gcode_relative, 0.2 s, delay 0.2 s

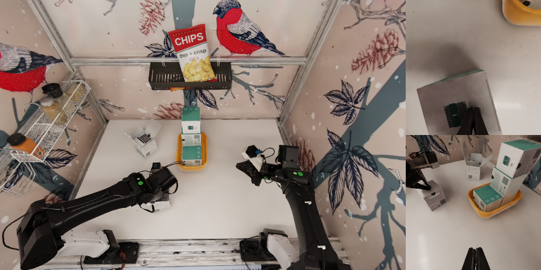R 250 -198 246, 45 78 -42, 87 -50 0, 0. L 206 128 115, 42 2 -91, 3 -100 -1, 0. Camera -117 -47 874, 64 -1 -76, -2 -100 0

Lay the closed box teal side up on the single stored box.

T2 G91 G1 X1.0 Y2.2 Z6.3 A-1.9 B6.0 C2.6 S41.4
